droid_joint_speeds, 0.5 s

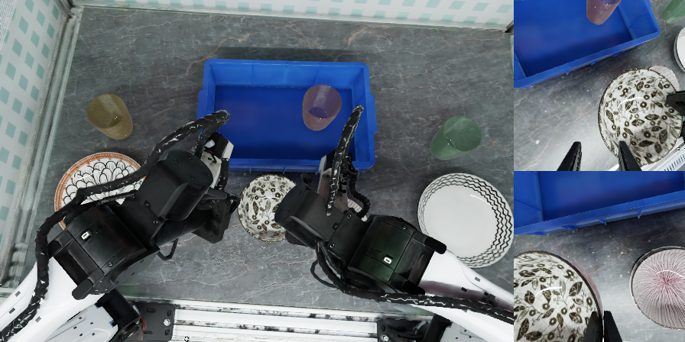R joints 61 84 78 -60 16 65, 204 -30 201, 42 20 -88, -8 -96 -26, 4. L joints -42 63 66 -54 4 -24, 212 104 237, 42 -45 -79, -39 -87 29, 27. Camera 74 53 846, 29 1 -96, 7 -100 1

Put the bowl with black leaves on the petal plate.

[0.00, 0.00, 0.00, 0.00, 0.00, 0.00, 1.00, -0.02, 0.07, -0.19, 0.26, -0.01, -0.02, 0.70]
